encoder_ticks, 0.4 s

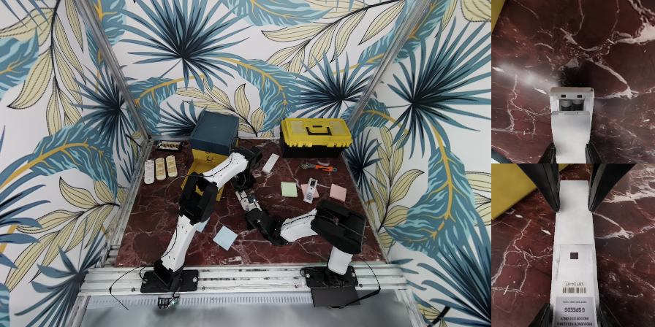R joints 60 105 37 27 29 22, 270 -2 27, 73 31 -60, 40 -92 1, 40. L joints -38 132 116 -75 2 -62, 348 31 71, -6 -1 -100, 41 -91 -1, 24. Camera -113 76 901, 60 -6 -80, -3 -100 5
2727,3240,2464,2353,2379,2297,40,1620,3546,3366,1195,2071,1342,24

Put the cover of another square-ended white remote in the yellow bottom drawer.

2727,3240,2464,2354,2383,2299,0,1626,3512,3396,1134,2039,1334,17
